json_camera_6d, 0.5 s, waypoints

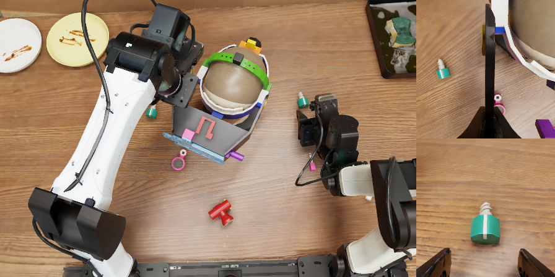R 264 -68 917, -15 -64 76, 98 -18 4, 51. L -64 -98 736, 13 7 99, 90 40 -15, 5. Camera 888, -3 -33 -94
{"right": {"position": [0.264, -0.068, 0.917], "rotation": [-0.113, -0.751, -0.651, 0.983, -0.181, 0.038], "gripper": 0.051}, "left": {"position": [-0.064, -0.098, 0.736], "rotation": [0.407, -0.913, 0.010, 0.904, 0.401, -0.146], "gripper": 0.005}}

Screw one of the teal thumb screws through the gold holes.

{"right": {"position": [0.258, -0.094, 0.949], "rotation": [-0.108, -0.752, -0.650, 0.984, -0.174, 0.037], "gripper": 0.052}, "left": {"position": [-0.064, -0.098, 0.736], "rotation": [0.407, -0.913, 0.010, 0.904, 0.401, -0.146], "gripper": 0.000}}
